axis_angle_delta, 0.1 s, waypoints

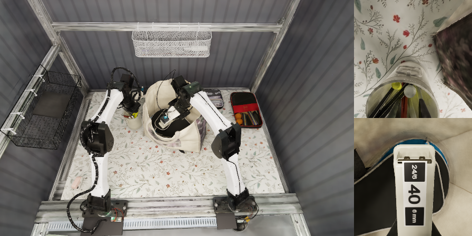R 391 -20 194, 9 38 -92, 70 64 34, 23. L 484 192 133, 22 -13 -97, -68 -73 -6, 18. Camera -161 -16 970, 57 -3 -82, -3 -100 1

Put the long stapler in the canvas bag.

right position: 2.4 1.5 -2.7; rotation: -0.59 -0.79 0.14 5.9; gripper: 0.0
left position: 0.0 -0.1 0.0; rotation: 0.04 -0.27 0.96 0.2; gripper: 1.7
